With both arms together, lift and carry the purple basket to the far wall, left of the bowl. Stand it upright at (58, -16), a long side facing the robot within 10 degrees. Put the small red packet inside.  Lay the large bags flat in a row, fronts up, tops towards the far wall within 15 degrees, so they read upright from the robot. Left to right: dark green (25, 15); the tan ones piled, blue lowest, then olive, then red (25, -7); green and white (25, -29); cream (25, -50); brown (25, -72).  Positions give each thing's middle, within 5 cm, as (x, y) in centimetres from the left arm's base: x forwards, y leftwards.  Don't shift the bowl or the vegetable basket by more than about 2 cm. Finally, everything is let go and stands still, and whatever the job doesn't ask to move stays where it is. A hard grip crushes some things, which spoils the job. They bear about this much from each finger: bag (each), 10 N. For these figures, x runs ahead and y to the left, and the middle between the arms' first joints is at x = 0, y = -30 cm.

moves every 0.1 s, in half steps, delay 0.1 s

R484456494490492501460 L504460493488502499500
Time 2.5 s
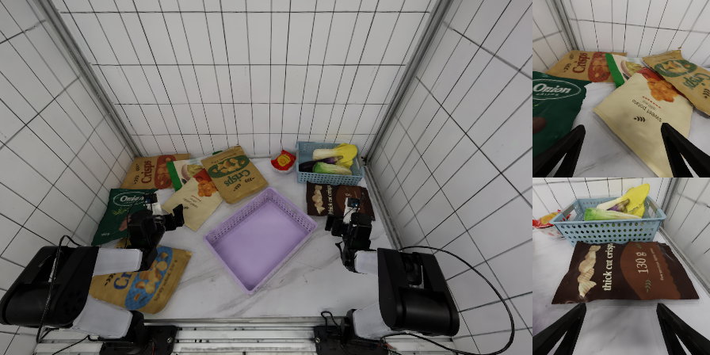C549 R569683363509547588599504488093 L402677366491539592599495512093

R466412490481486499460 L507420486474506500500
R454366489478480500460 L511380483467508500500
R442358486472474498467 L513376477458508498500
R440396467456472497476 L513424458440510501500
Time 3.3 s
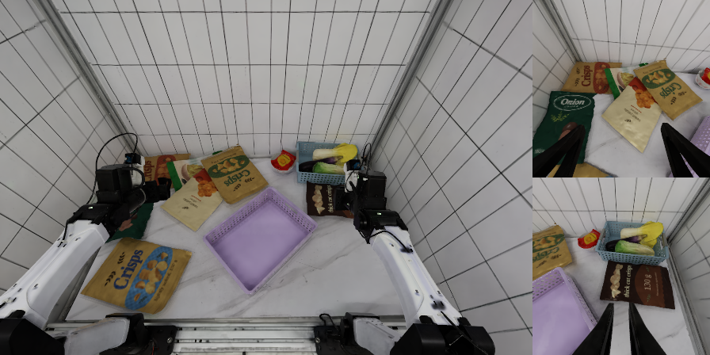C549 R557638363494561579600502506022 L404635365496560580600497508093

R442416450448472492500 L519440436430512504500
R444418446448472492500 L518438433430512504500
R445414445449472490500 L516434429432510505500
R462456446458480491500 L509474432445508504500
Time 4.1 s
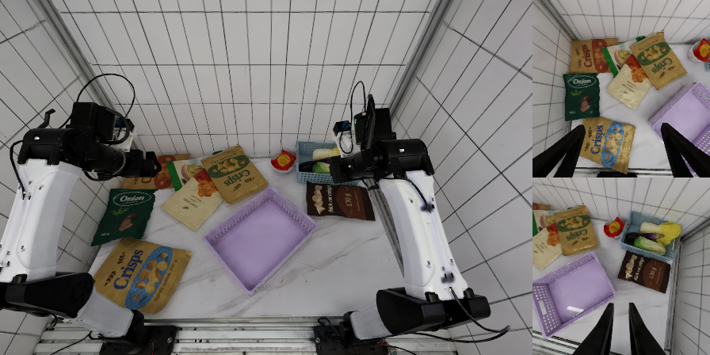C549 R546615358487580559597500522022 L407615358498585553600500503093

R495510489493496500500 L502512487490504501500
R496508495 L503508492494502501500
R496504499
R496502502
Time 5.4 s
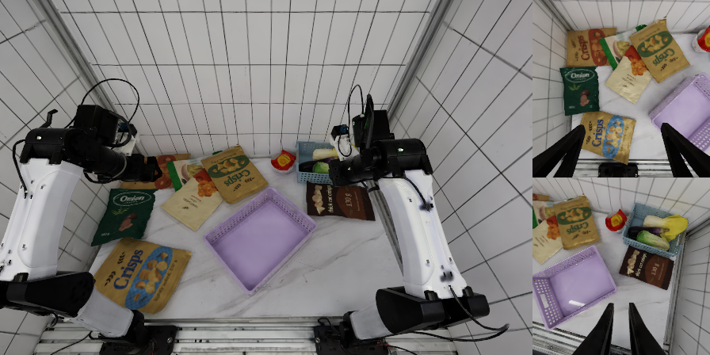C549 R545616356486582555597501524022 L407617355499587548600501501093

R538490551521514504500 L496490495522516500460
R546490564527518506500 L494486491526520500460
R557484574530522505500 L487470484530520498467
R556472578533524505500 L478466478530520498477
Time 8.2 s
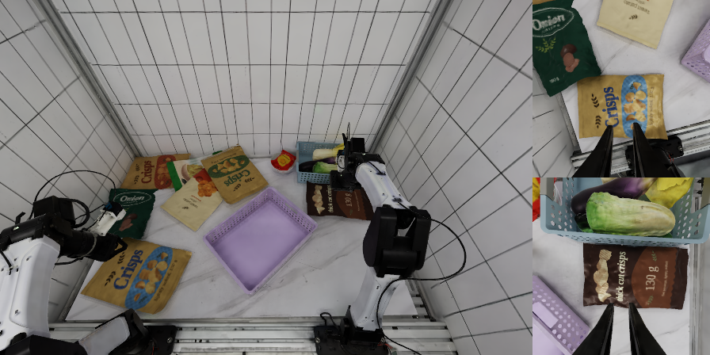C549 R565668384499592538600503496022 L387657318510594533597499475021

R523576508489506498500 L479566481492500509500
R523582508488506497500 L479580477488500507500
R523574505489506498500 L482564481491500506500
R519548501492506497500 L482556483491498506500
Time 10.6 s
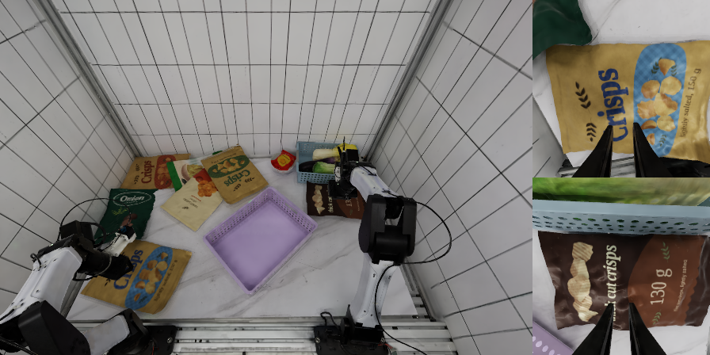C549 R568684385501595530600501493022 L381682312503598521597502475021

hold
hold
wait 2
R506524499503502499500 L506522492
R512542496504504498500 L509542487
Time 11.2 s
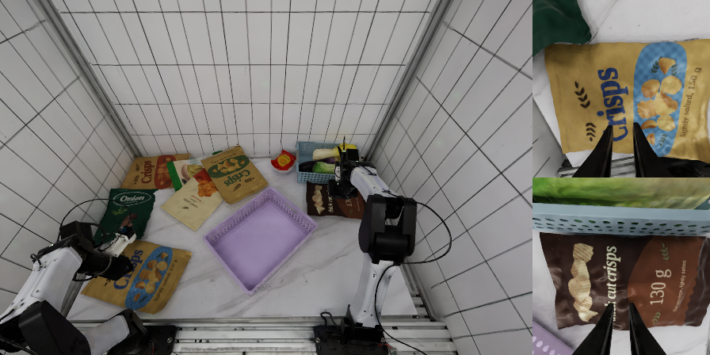C549 R568684385501595530600501493022 L382683311504598521597502475021

R514556493505504496500 L509550487
R513542494505504496500 L499530502
R509522504507502497500 L490508515507500504500
R507506512508502498500 L488498518508500506500
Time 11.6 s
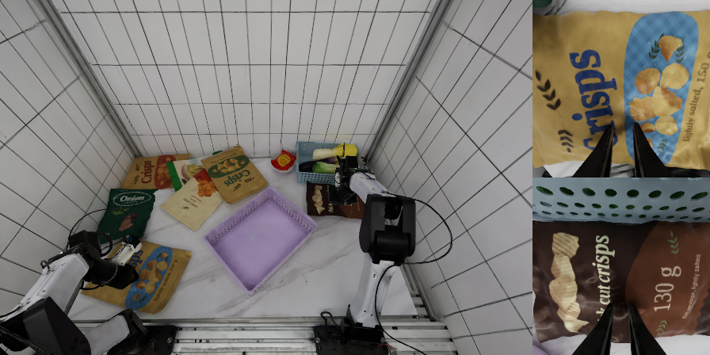C549 R569690383502595530600501492022 L384690307506598517597498475021

R504516508 L492508516507500504500
R504528501 L492518512505500503500
R502530497 L494518508
R503534495 L493516510
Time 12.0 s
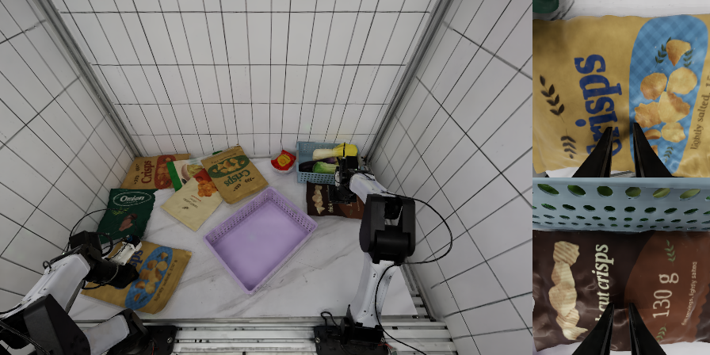C549 R570692385502594533600500492022 L384693308506598518597499475021

R502532497 L492512512505500503500
R502526497 L492512512
R502526497 L493514510
R502524497 L493514510
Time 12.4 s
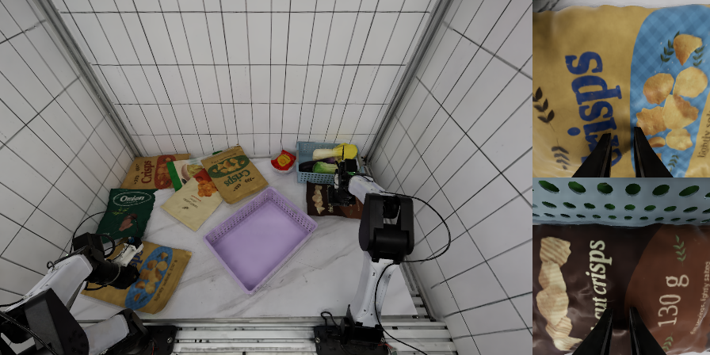C549 R570694385502594533600500492022 L383695308505598518597499475021

R502526497 L493514510
R502526494 L493514510
R502522494 L494510508
R502516494 L496508507
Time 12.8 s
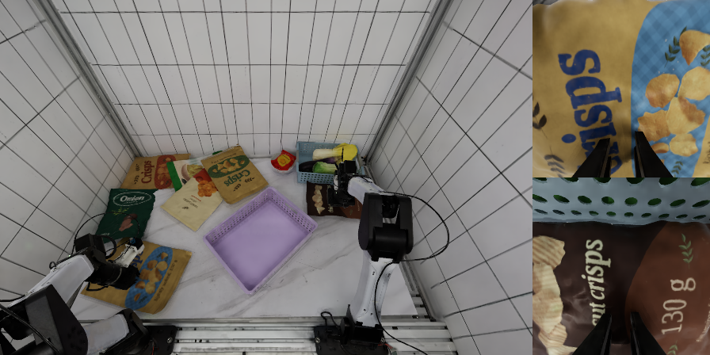C549 R570696385502594533600500492022 L383696308505598518597499475021

R502514494 L496508507
R502514494 L496508507
R503516492 L496508507
R503514492 L496508507
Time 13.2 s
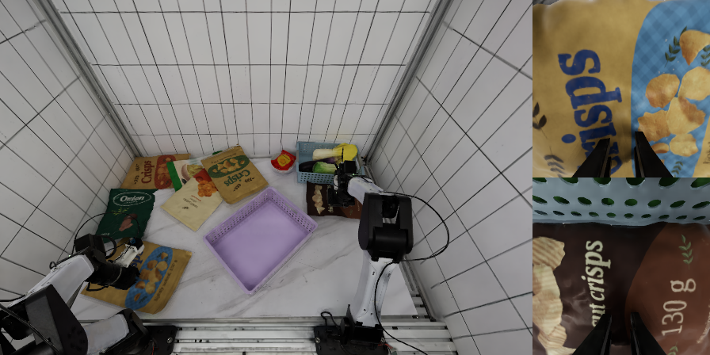C549 R570696385502594534600500492022 L383696308505598518597499475021

R503514492 L496508507
R503514492 L496508507
R503514492 L496508507
R503512492 L496508507
R503514492 L496508507
R503514492 L496508507
R503514492 L496508507
R503508492 L496506507
R503504492 L496504507
R501506491498500499495 L496504507503500502495
R503504492498500499495 L496504507503500502495
R501506491498500499495 L496504507503500502495
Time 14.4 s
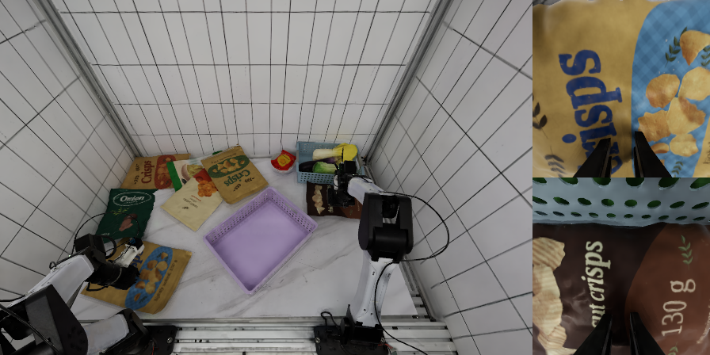C549 R570696386502594534600500492019 L383696308505598518597499475019

R501506491496500499495 L496506507503500502495
R502506489496500499495 L497506505503500502495
R501506488496500499495 L497506505502500501495
R501506488496500499495 L497506505502500501495
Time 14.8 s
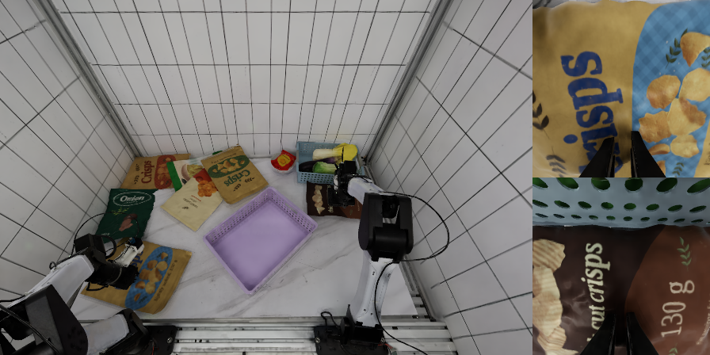C549 R570696386502594535600500492012 L383696308505598519597500475013

R501506488 L498504503502500501495
R498506489 L498506503
R498506489 L501506503
R498506489 L502506501
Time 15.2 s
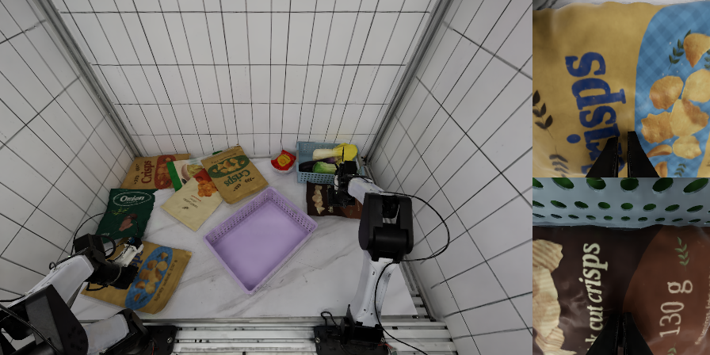C549 R571696386503594535600500492007 L383696309504598520597501476007

R499506490 L501504503
R499504490 L501504503
R499502490 L502502501
R498490484 L501500496500486500500
R498478477 L501498488500472500500
R499450473 L499498483500462500500
R500424478 L497498479500456500500
R501412491 L496498481498456499500
R502414511510500499500 L495492482497464498500
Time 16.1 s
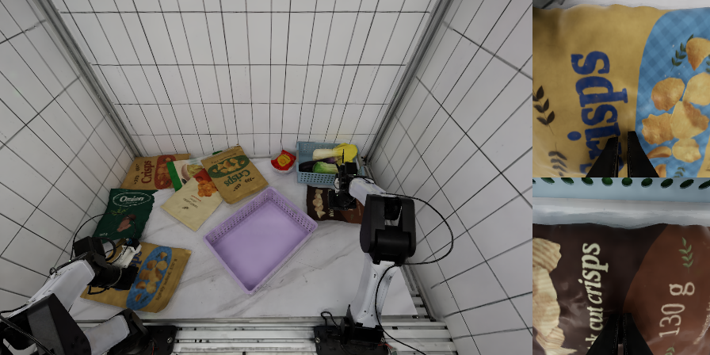C549 R570695379502596526600500492007 L383696308501597522599502487007

R503422531518500498500 L496486485497470498500
R505432539523500498500 L496470488496478499500
R506436542523500498500 L498460492497484501500
R506436545524500497500 L497452498499490502500
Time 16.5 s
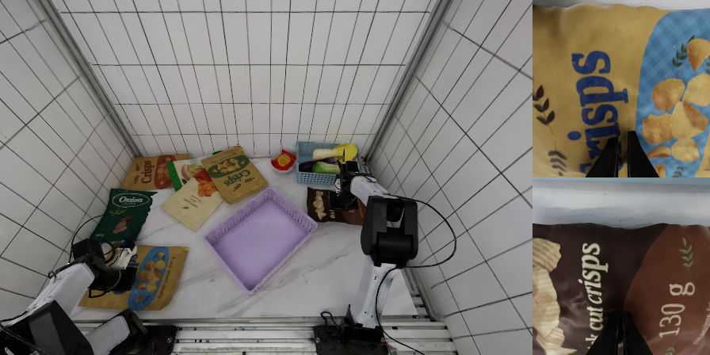C549 R570693376502597522600500492007 L383695305500598521600500499007

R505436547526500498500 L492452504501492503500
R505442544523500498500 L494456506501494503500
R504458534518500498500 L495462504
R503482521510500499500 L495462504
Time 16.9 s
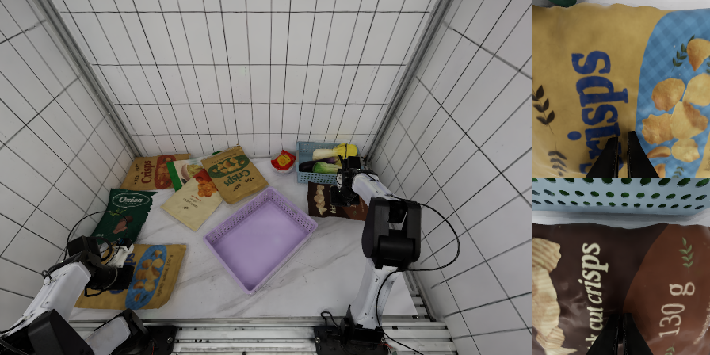C549 R570686380503595530600500492007 L383691305500598520600500501006

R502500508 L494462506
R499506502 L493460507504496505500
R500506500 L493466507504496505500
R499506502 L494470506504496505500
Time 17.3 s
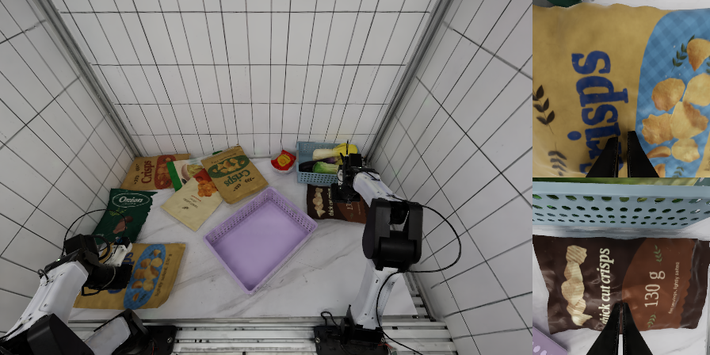C549 R570684382503594533600500491006 L383688305500598519600500501006

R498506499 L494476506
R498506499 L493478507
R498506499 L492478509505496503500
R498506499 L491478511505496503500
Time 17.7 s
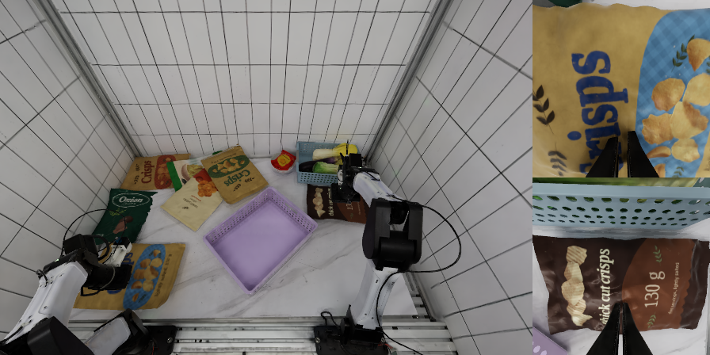C549 R570684382503594533600500491006 L383688304500598519600499502006

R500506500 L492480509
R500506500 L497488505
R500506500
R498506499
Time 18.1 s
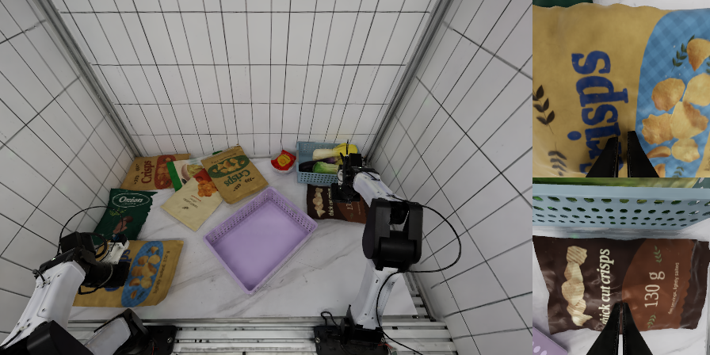C549 R570684382503594533600500491006 L382685306499598521600501503006

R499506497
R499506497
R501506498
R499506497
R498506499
